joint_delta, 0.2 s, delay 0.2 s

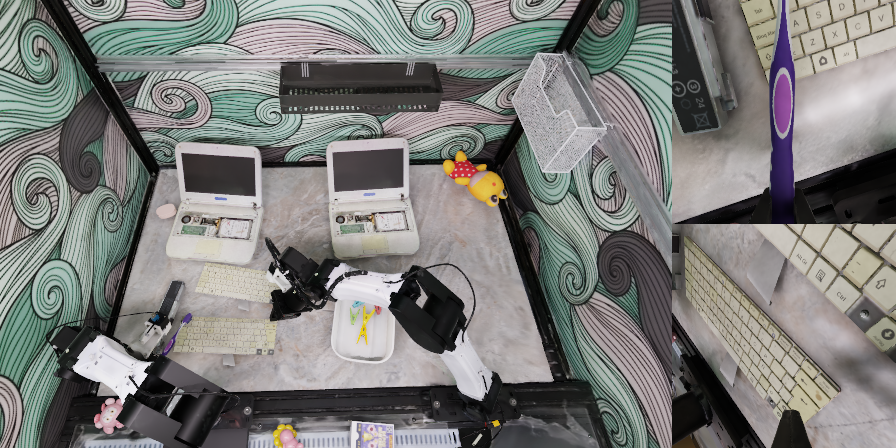R joints 56 126 88 -24 -32 41, 210 165 47, -20 62 -76, 33 -69 -65, 0. L joints 64 65 38 -64 8 85, 89 430 73, 12 -8 -99, -37 -93 2, 13. Camera -111 33 987, 53 -3 -84, -3 -100 1

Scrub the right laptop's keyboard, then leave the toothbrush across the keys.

R499504503498501500500 L512525492531485504498
